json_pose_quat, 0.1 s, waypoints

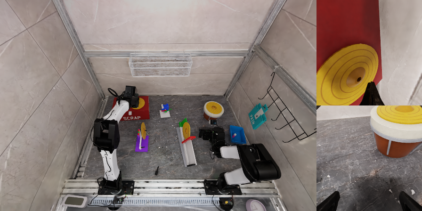R 354 -289 57, 86 0 -52, -3 -100 -6, 95. L 550 230 164, 69 -9 -72, 71 -9 70, 0. Camera -116 60 901, 64 0 -77, 0 -100 0
{"right": {"position": [0.354, -0.289, 0.057], "rotation": [0.019, -0.870, 0.030, -0.492], "gripper": 0.095}, "left": {"position": [0.550, 0.230, 0.164], "rotation": [0.281, 0.696, 0.612, 0.249], "gripper": 0.000}}

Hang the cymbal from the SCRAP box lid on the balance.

{"left": {"position": [0.562, 0.225, 0.165], "rotation": [0.273, 0.695, 0.618, 0.245]}}
